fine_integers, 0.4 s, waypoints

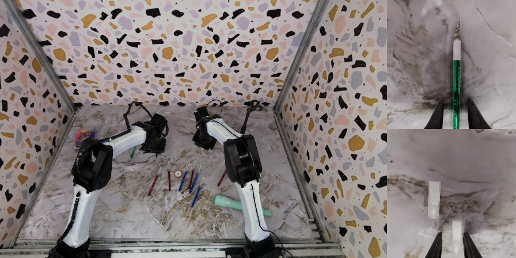R 475 -141 19, 21 7 -97, -42 -89 -16, 25. L 460 80 14, 31 -3 -95, -11 -99 -1, 29. Camera -136 -75 877, 64 -2 -76, -2 -100 1
47536,-14146,1857,-29309,6743,-2922,2472,45966,7984,1423,30871,-1759,4987,2861

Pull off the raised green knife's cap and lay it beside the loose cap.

46336,-13825,7820,-29304,6698,-2986,2580,44718,8579,7030,30846,-1768,4939,2876
